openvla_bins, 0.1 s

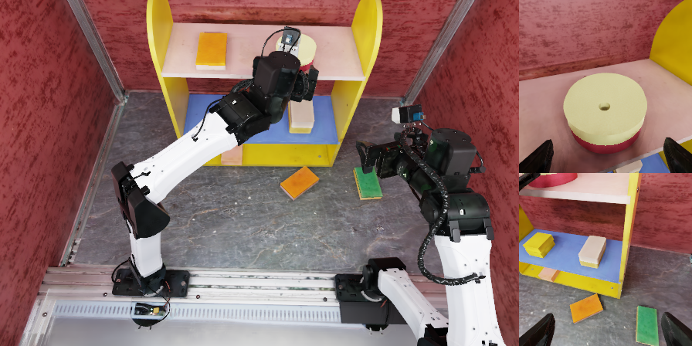R 267 -70 699, -27 -54 80, 96 -20 18, 90. L 70 -248 723, 28 -69 67, 95 28 -12, 91. Camera 923, 2 -53 -85

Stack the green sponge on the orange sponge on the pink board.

130 130 134 125 129 129 255 124 130 125 128 128 129 255
